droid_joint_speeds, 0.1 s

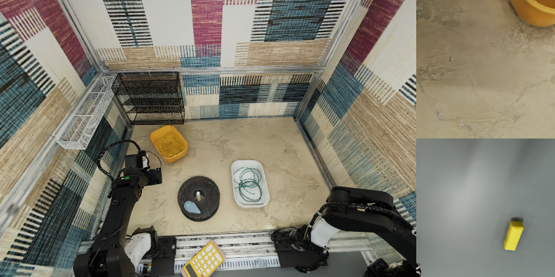R joints -126 81 56 -67 8 -58, -149 -462 101, -11 12 -99, -93 -36 5, 35. L joints 5 58 42 -39 0 0, 270 332 139, 55 6 -83, 10 -100 -1, 92. Camera -117 59 869, 63 -1 -78, -4 -100 -2

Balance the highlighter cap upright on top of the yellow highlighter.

[-0.36, 0.41, 0.13, 0.16, 0.02, -0.01, 0.61, 0.00, 0.00, 0.00, 0.00, 0.00, 0.00, 0.00]
